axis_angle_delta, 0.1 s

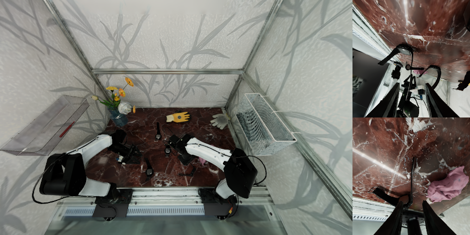R 186 -139 91, 4 -20 -98, 62 -76 18, 37. L 186 178 108, -21 -72 -67, 96 -1 -29, 47. Camera -53 -58 800, 64 0 -77, 0 -100 0

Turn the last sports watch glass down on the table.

right position: -0.4 -0.3 -0.1; rotation: -0.94 0.33 0.12 4.6; gripper: 3.7
left position: 0.0 0.8 0.9; rotation: 0.27 -0.54 -0.80 1.1; gripper: 4.8
